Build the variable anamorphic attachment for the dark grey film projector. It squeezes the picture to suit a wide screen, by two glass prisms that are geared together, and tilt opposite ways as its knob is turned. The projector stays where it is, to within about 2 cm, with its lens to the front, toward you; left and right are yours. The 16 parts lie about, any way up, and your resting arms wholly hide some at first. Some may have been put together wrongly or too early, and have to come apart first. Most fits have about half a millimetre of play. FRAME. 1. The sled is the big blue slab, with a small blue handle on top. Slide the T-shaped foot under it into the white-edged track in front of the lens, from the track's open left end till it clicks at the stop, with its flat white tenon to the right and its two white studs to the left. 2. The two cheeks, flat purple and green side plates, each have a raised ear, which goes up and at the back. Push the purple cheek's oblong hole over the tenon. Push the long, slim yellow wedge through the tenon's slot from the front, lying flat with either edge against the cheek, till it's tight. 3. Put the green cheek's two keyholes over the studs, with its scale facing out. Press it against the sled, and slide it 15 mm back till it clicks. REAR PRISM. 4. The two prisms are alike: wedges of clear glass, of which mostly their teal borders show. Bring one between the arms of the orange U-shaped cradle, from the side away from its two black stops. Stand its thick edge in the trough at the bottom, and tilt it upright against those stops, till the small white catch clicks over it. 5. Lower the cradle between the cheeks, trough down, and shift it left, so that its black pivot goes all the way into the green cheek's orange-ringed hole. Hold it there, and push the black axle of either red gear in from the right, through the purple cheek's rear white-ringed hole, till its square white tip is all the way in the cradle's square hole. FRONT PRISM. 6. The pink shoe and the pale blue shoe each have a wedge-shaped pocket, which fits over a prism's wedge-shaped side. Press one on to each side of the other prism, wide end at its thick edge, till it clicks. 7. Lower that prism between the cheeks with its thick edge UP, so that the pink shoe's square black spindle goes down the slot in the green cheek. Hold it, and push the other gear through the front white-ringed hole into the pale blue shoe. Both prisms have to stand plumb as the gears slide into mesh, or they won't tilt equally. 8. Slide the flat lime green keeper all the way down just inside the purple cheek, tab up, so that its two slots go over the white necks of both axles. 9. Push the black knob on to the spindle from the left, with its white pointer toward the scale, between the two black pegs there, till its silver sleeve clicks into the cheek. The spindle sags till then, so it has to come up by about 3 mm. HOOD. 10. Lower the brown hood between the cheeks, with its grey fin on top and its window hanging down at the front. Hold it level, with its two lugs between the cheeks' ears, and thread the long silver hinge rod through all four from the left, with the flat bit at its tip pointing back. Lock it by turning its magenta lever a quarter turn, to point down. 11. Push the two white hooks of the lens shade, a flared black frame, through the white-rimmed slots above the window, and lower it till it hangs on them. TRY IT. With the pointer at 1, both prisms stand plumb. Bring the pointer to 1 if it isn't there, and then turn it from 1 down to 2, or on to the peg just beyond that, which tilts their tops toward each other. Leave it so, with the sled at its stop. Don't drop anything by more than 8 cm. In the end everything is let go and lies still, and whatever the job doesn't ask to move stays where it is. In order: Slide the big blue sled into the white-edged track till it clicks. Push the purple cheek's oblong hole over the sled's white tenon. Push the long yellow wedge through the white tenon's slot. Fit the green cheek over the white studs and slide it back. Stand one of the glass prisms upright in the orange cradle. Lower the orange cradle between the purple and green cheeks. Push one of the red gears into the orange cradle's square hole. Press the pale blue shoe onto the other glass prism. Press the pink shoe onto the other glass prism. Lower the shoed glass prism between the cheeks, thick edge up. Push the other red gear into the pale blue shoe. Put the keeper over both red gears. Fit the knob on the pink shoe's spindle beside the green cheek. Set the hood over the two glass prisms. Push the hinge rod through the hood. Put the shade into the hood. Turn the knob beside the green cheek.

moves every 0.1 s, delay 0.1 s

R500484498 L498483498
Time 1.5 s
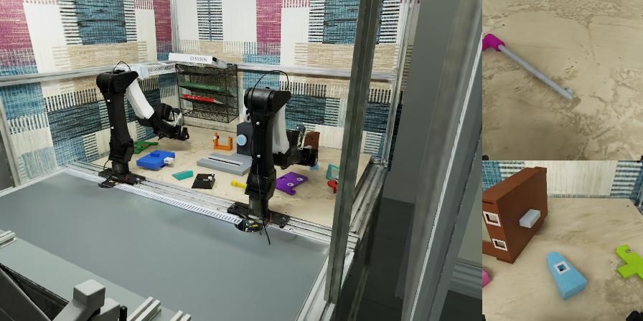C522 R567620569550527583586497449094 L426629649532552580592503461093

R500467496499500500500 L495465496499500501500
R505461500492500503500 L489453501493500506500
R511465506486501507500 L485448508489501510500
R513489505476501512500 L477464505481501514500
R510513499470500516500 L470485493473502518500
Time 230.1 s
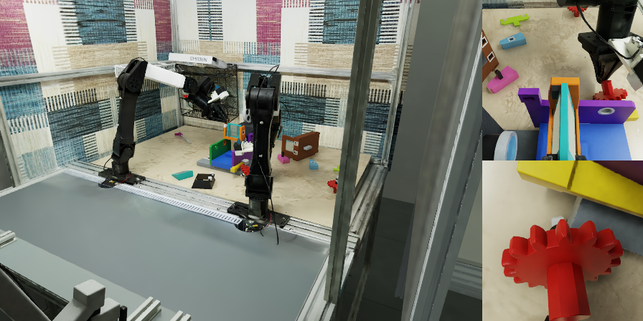C522 R517636558476596517514486598007 L488596598577546457451501413013

R501498500
R501498500
R501498500
hold
hold
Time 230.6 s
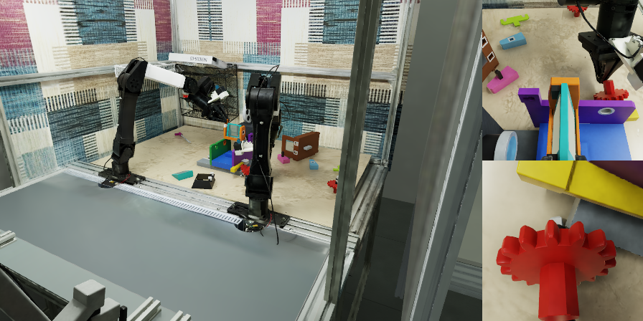C522 R517636558476596517514486598007 L488596598577546457451501413013

hold
hold
R500500500500500500537
R500500500500500500537
R500500501500500500520
hold
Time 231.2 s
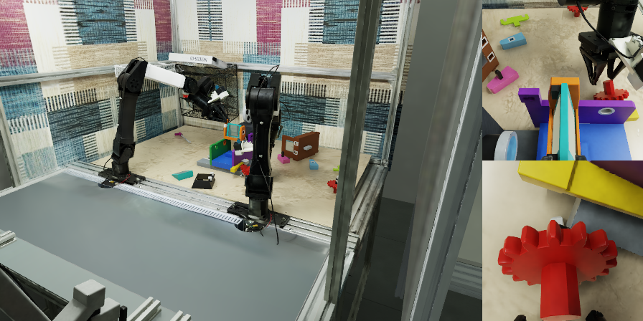C522 R517636558476596517514486598043 L488596598577546457451501413013

R498498501501498505500
R495496501501496509500
R492495501502494513500
R490495501502493515500
R487497499501491516500
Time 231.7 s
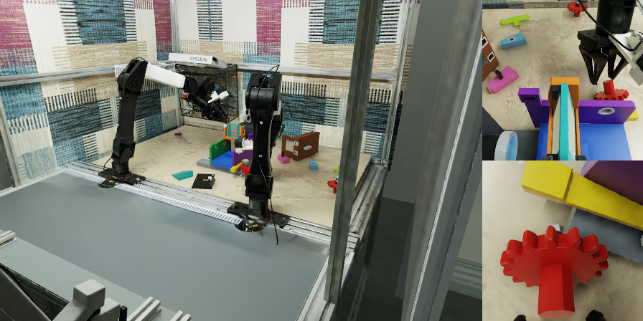C522 R516634559469593519513485598043 L488596598577546457451501413013

R486498499500491517500
R486502499499492514500
R487506499499494510500
R489507498499496507500
R491509498498498505500
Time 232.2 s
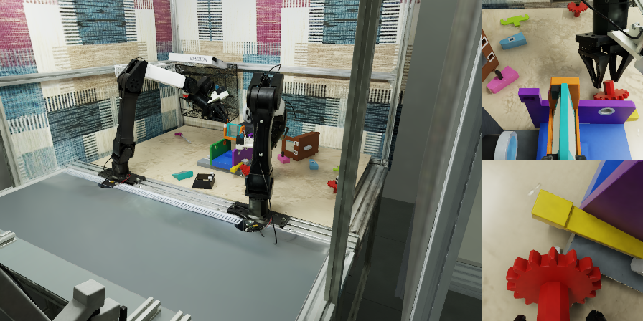C522 R513632559455588517507484598043 L488596598577546457451501413013

R492512499498498504500
R493514499498499503500
R494514498498499502500
R495512497498499502500
R496512496497500502500
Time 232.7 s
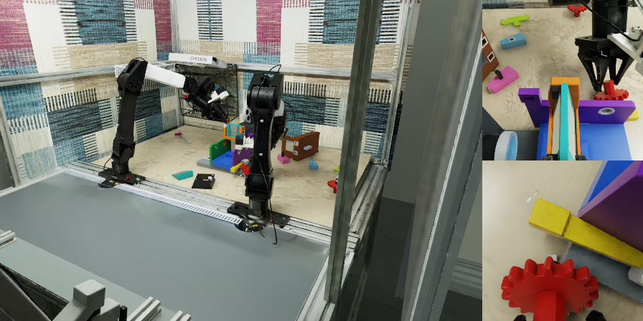C522 R511633560453587518506483598043 L488596598577546457451501413013

R496511495497500502500
R496511495497500502500
R496511495496500502500
R497509496497500502500
R498506498
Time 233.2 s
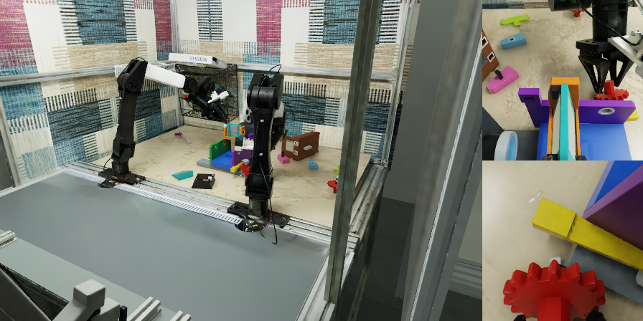C522 R511635559453586516506484599043 L488596598577546457451501413013

R499502499
hold
hold
hold
R500500500500500500464
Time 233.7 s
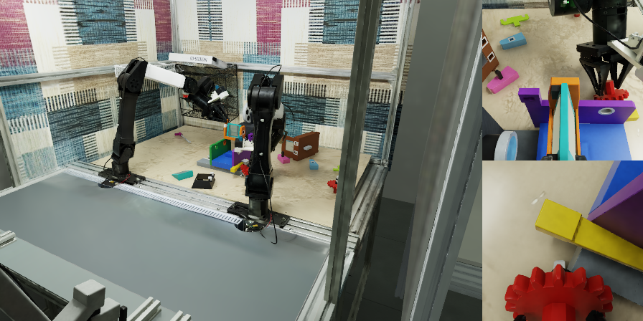C522 R510636559452586516506485599043 L488596598577546457451501413013

R500500500500500500464
R500500500500500500482
R500500500500500500489
R500500500500500500489
R500500500500500500489
R512487495
R524475490500501501490
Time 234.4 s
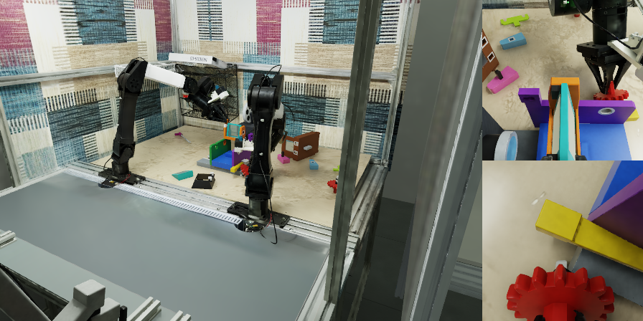C522 R510636559451586516506486599020 L488596598577546457451501413013

R525468494499503509490
R519463502500504515490
R506469509501504521490
R499478511499505524490
R496482513499506526490
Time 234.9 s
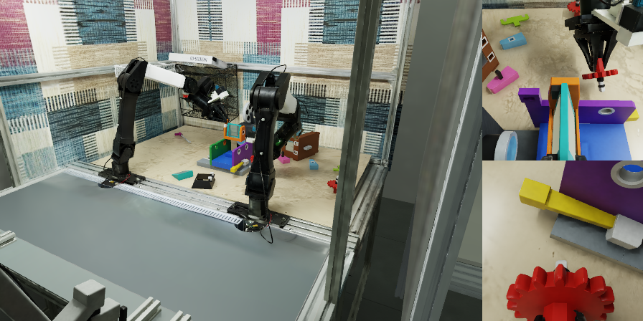C522 R520627561443580520516487598020 L488596598577546457451501413013

R497480517500508526490
R500478521501510526490
R500478522502511526490
R500478523502511526490
R501478522501511525490
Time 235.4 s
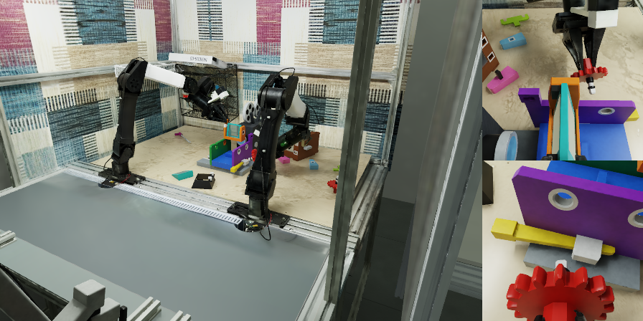C522 R520624568424560526529495595020 L488596598577546457451501413013

R501480516501509519490
R502481514501508518490
R502482513500508517490
R504484513500508516490
R504486511499507514490
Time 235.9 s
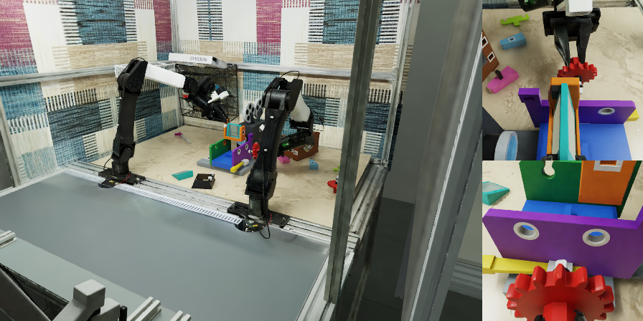C522 R520621574416542535539502592020 L488596598577546457451501413013

R505486510500506512490
R505486511500506512490
R506487511500506512490
R506488510500506511490
R506489507500504508490
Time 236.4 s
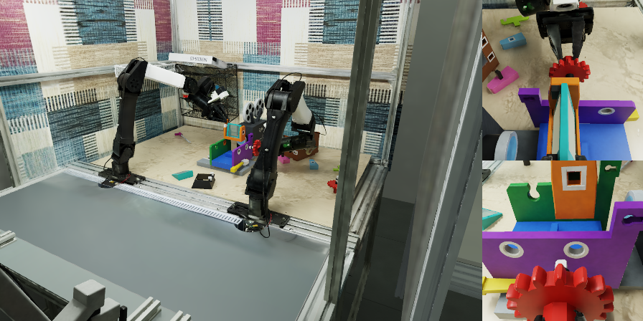C522 R521619577414532540544507589020 L488596598577546457451501413013

R505490505500503506490
R504492504501502504490
R503493502500502503490
R503493501500502503490
R503494501
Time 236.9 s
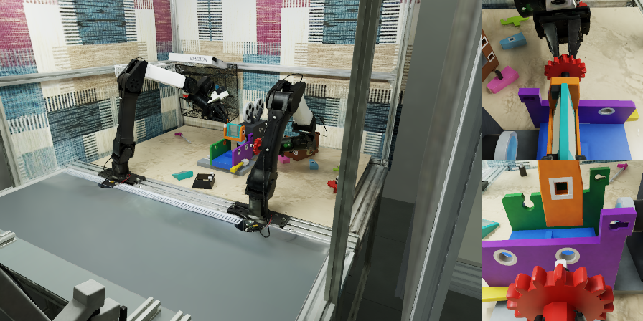C522 R522618579414528542546509589020 L488596598577546457451501413013

R502495501
R501496501
R500497501
R500498500
hold
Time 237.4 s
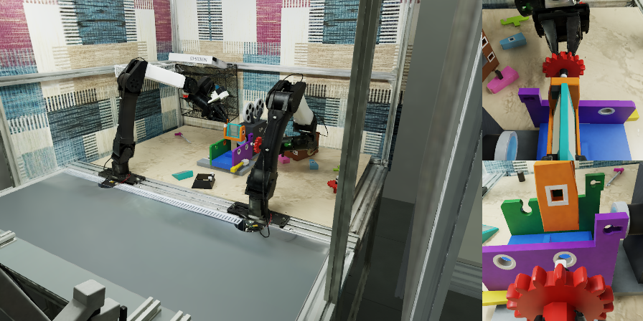C522 R522616579414526543547510588020 L488596598577546457451501413013

hold
hold
R498502501 L500504500
R496505502 L500508501
R495507502 L500512501
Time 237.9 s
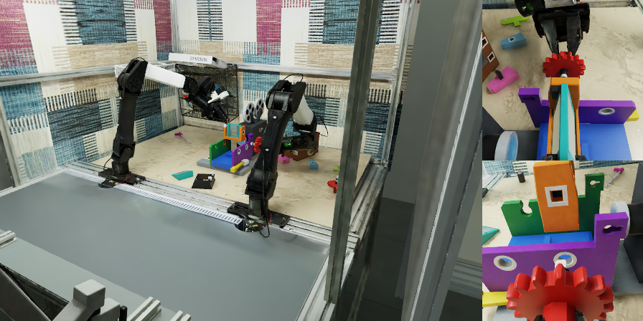C522 R522616579414526543547511588020 L489596598578546457451501413013

R496509502 L499516500
R494510501 L499520498
R494509502 L500522497
R494508501 L500518497
R495506501 L502517497
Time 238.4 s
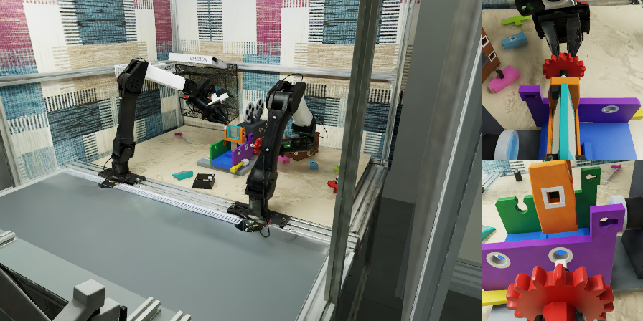C522 R522618580414526544548512587020 L489598598578545457451503413013

R495505500 L502517496
R495504499 L502518496
R495504499 L501520496
R495503499 L501521497
R496503499 L501519497
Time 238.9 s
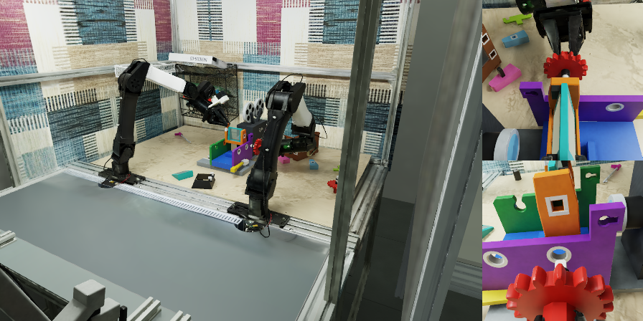C522 R522619580414526544548511587020 L489601598579545458451503413013

R498501500 L501517496
L500514496
L500512496
L499512496
L499512495
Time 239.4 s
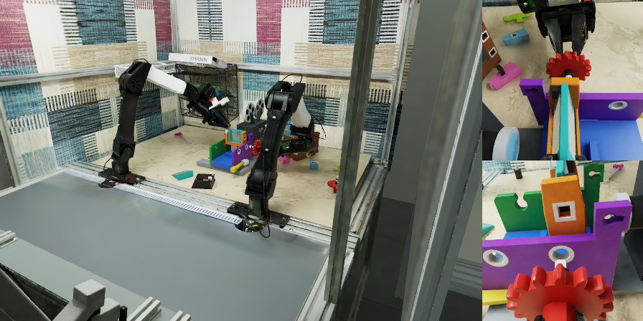C522 R521620580414526544547510587020 L490602599579545458451504413013

L499511496
L500508496
L501503498
hold
hold
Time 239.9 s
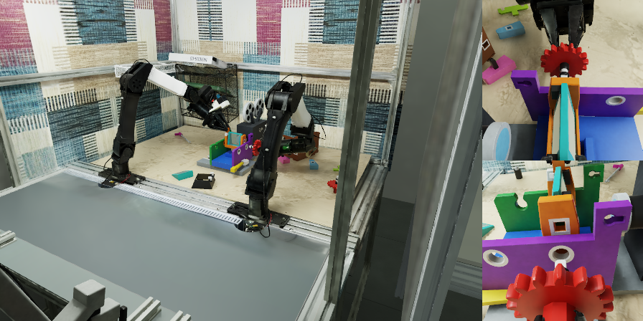C522 R521620580414526544547510587020 L489605598578546457451501413013

hold
L499499501
L499500502500500499490
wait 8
L500500499
L500501499
L499503499
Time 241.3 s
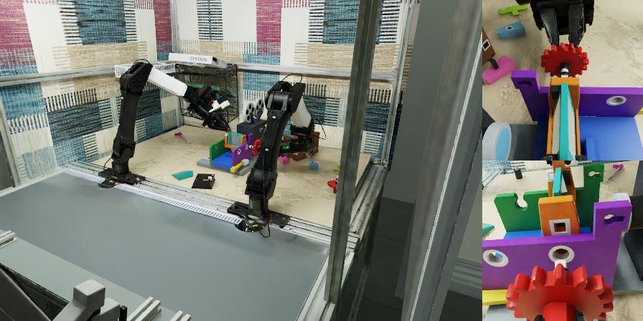C522 R521620580414526544547510587020 L490606598578546457451501413013

L500503500
L500503500
L500503500
L500502500
L500502500
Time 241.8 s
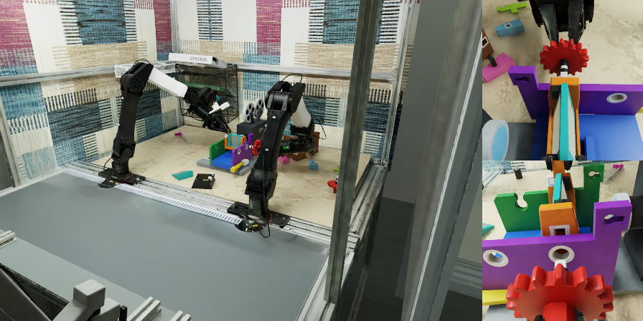C522 R521620580414526544547510587020 L489607597578546457451501413013

hold
hold
hold
hold
L500502500
L500505500
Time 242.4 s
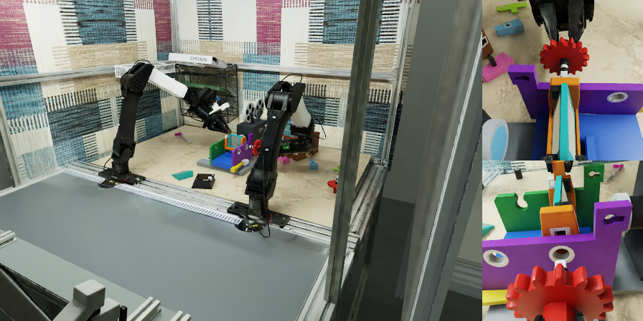C522 R521620580414526544547511587020 L489608597578546457451501413013

L500508500
L500508500
L500507501
L501506501
L501504501
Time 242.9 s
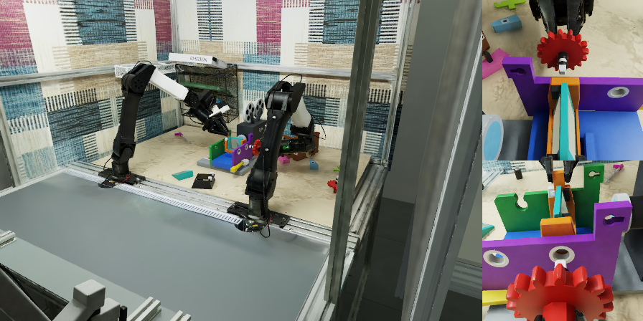C522 R521620580414526544547510587020 L489611597578546457451500413013

L501502501
hold
hold
hold
hold
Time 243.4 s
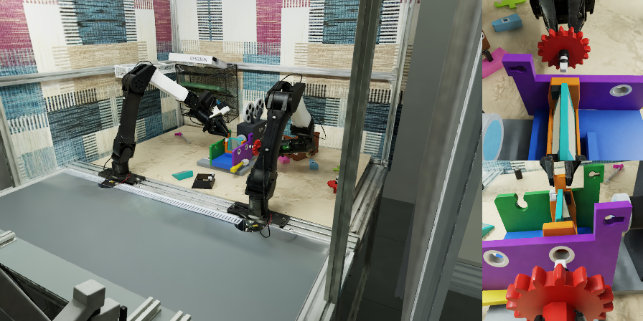C522 R521620580414526544547510587020 L490612597578546457451501413013

hold
L500499500501500499490
L500499500
L499500500
L499499500
hold
hold
L500498501
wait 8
L499498500
L499498501
L498498501
L497498502
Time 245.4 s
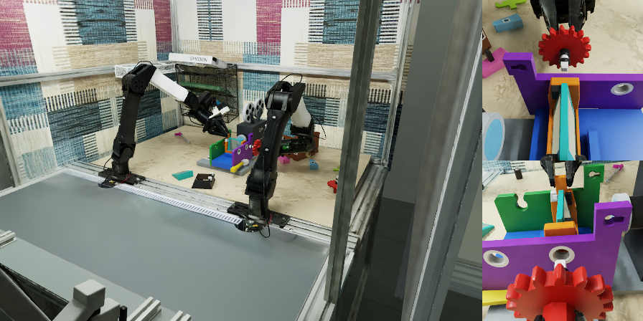C522 R521620580414526544547510587020 L489612598578545457451502413013

L496498501
L496499501
L495500501
L496500501
L496500501
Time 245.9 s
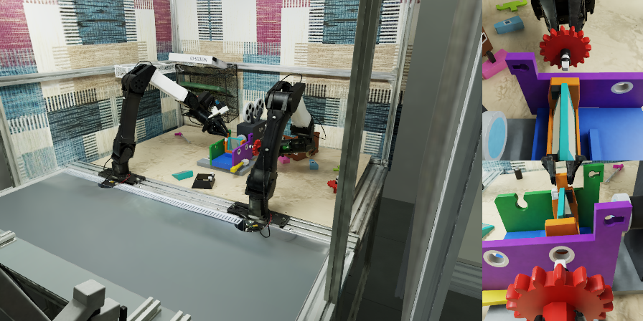C522 R521620580414526544547510587020 L489612598578545457451503413013

L497500501
L497500500
L497500500
L497500501
L497500501
L498500501
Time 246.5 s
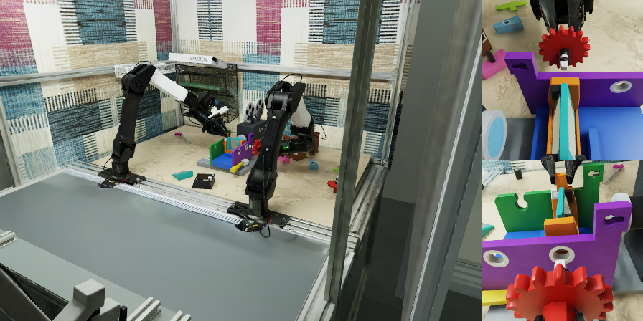C522 R521620580414526544547510587020 L488612598578544456450502413013

hold
hold
hold
hold
hold
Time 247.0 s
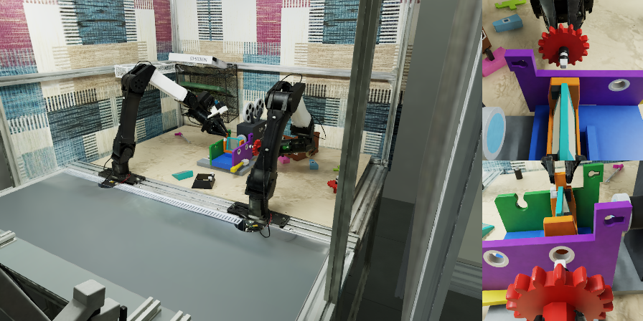C522 R521620580414526544547510587020 L488612598578545456451501413013

hold
L499501502
L497501503500499500490
L497501503
L498501502
L499501501
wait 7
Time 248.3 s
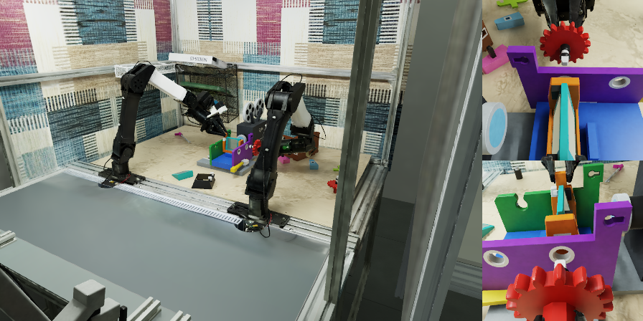C522 R521620580414526544547510587020 L487612599578545457451501413013

hold
R498502501 L501501499
R496503502 L501502497500501500490
R494505503501500499490 L501501497
R494506504 L501501497
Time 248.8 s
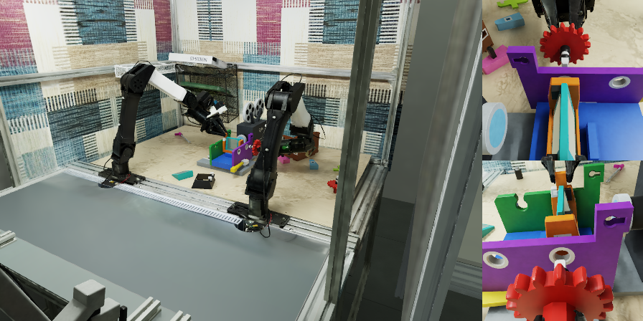C522 R520620580414526543547511588020 L487612599578545457451502413013

R496505504 L501501497
R499503503 L501501497
R501503502 L501501497
R501502501 L501501497
R501502501 L501501498
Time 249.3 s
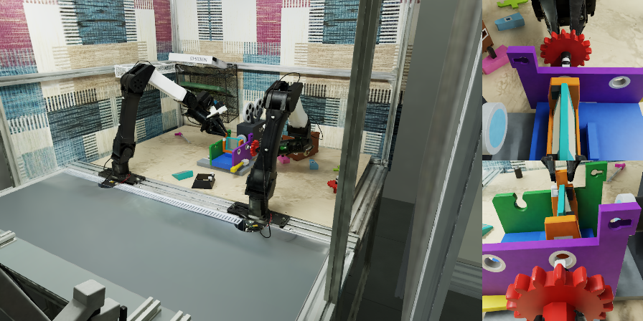C522 R519621581414527543547510588020 L487612599578545457451502413013

R501502500 L500501498
hold
hold
hold
hold
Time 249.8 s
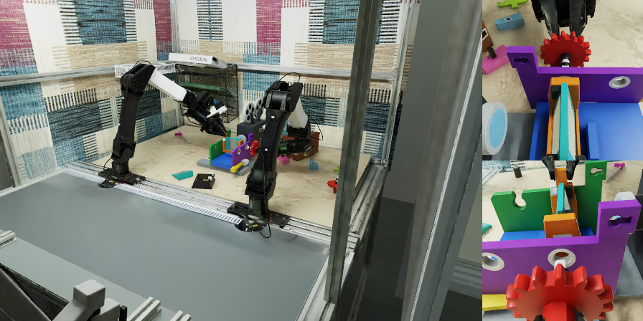C522 R519621581414527544547510588020 L487612599578545457451502413013

hold
R499500501
R498500501499501499490
R497500502
R496500503
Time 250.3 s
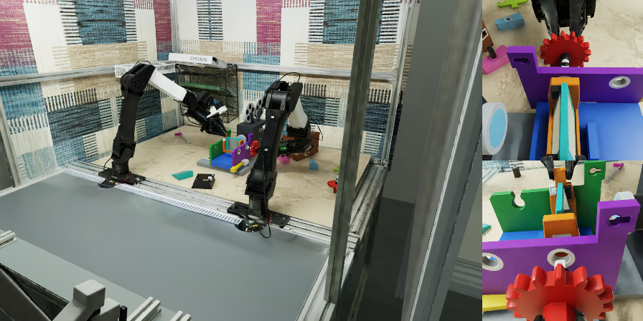C522 R518621581414527544548510587020 L487612599578545457451502413013

R495501504
R495502504
R495502503
R496502504
R497501503
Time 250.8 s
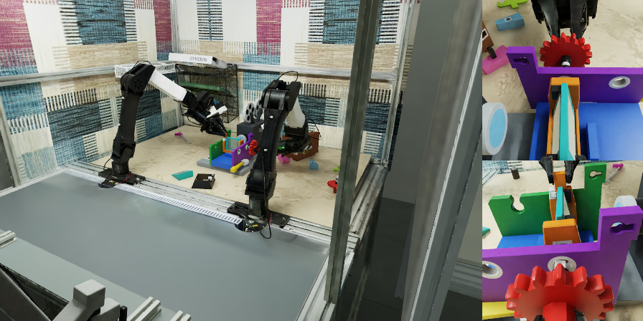C522 R517621582415527545549510587020 L487612599578545457451502413013

R497501503
R498501502
R498502501
hold
hold
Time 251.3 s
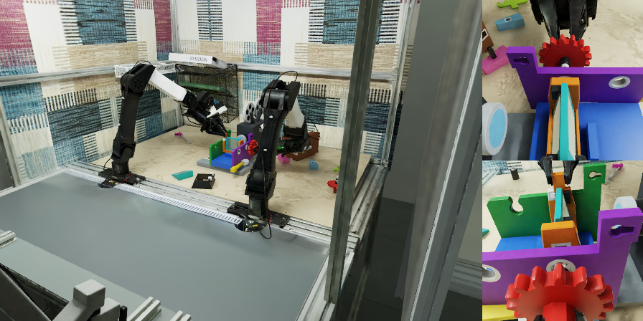C522 R516621582415527545549510587020 L487612599578545457451502413013

hold
hold
hold
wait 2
R499501501
R496501503
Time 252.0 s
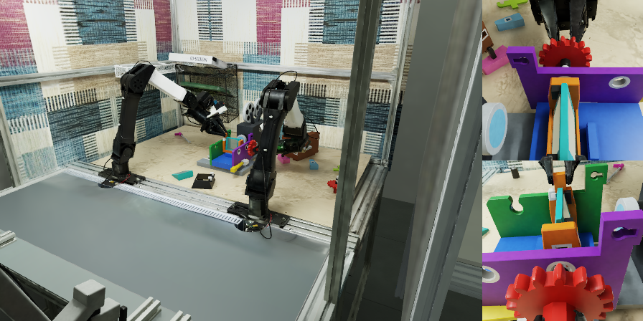C522 R516621583415527544548509587020 L487612599578545457451502413013

R494501504
R494501505
R496500504
R497500503
hold
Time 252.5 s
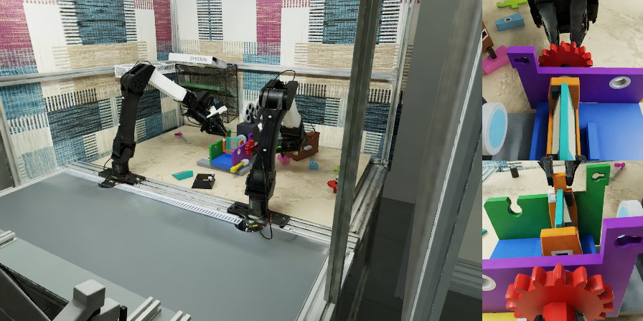C522 R514621584415528544548509587020 L487612599578545457451502413013

hold
hold
hold
R500501501
R498501501
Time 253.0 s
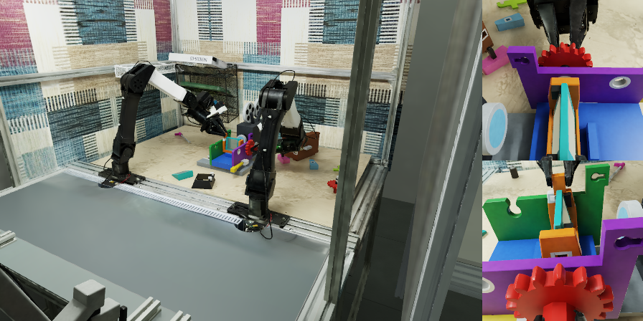C522 R514621584415528544548510587020 L487612599578545457451502413013

R497500502
R497500502
R497500502
R497500502
R497500502501500500490
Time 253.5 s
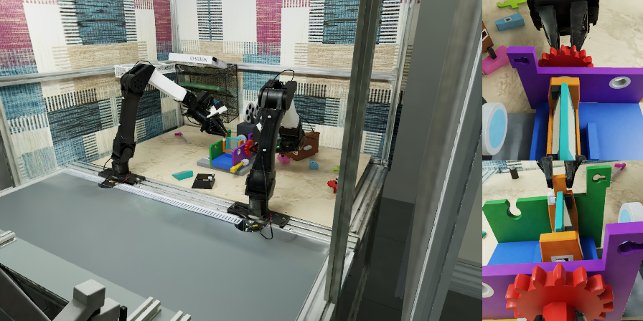C522 R513621584415527544548510587020 L487612599578545457451502413013

R496500503
R497500502
R497500501
R497500500
R497500500
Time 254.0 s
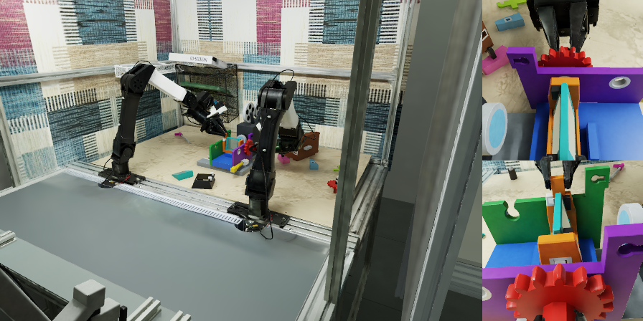C522 R512621585415527545549510587020 L487612599578545457451502413013

R497500500
R497500500
R498500500
R498500500
hold
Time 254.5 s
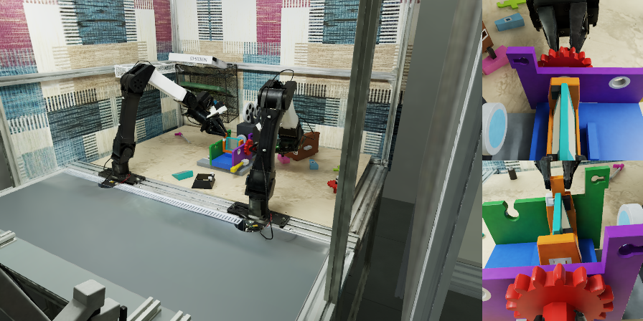C522 R512621585415527545549510587020 L487612599578545457451502413013

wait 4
R499500500
R497500501499499501490
R498500501
R498500500
hold
hold
R498500501
hold
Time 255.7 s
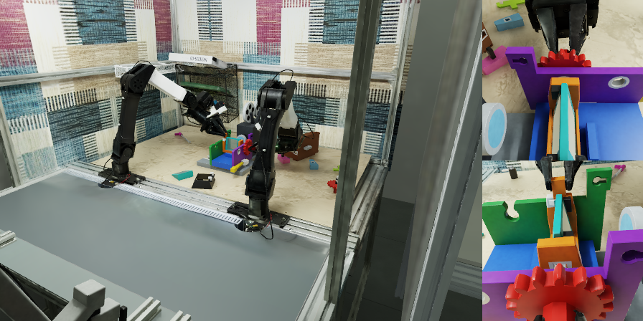C522 R511621585415528544548509587020 L487612599578545457451502413013

hold
hold
hold
hold
L501500500
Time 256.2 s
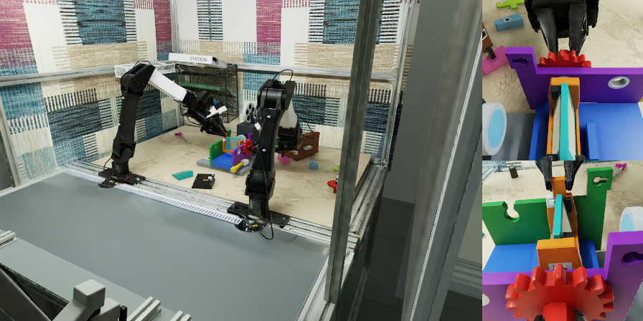C522 R511621585415528544548509587020 L487612599578545457451502413013

hold
L501500500500501500516
L501500500500501500516
L501500500500501500513
L502499501
L502498501
L503498501
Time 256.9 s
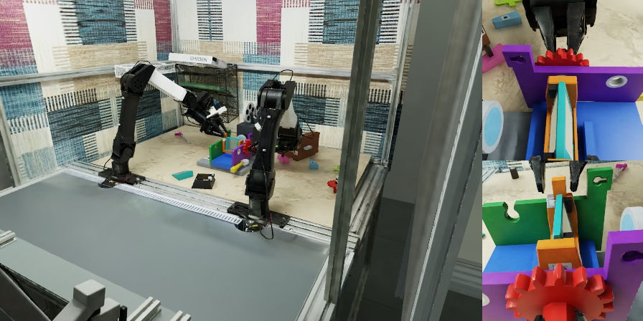C522 R511621586414528544548509587020 L486612598578545456451500413028

L503498502
L502499502
hold
L500503500
L500503500
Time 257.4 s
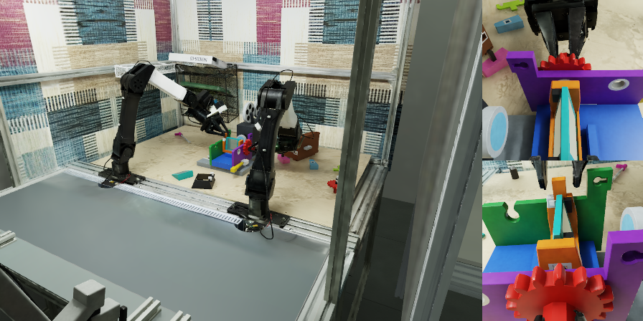C522 R511621586414528544548509587020 L487611599578545457450503413028

hold
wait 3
R502500499
R504500500500502500490
R504500500500502500516
R504500500500502499516
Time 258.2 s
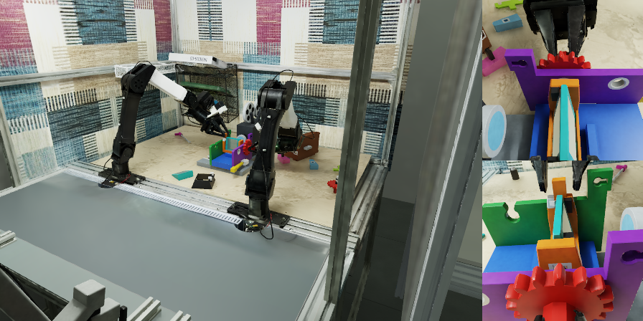C522 R511621586414527544548510587021 L487612599578545456450502413028

R504501499499502499512
R506504499498502498500
R507505499498503497500
R507505500498503497500
R507505500498503496500
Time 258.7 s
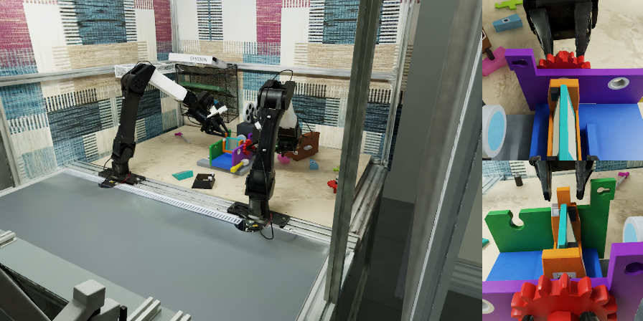C522 R510620585413524543546510588034 L487612599578545456450502413028

R506506500498502497500
R504505499498502497500
R504504500499502497500
R502503500
hold
R501498501
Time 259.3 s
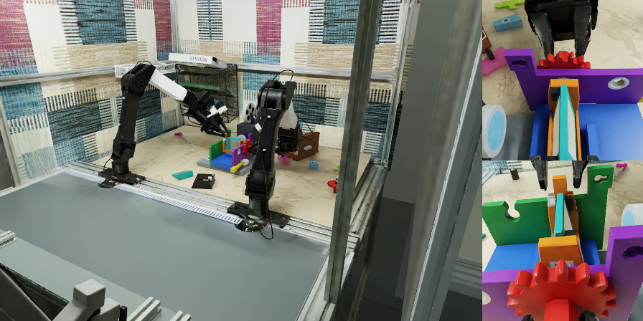C522 R511622585414527544548511587034 L487612599578545456450502413028

R500497501
R500497500
R500497500
R500497500
R500497500
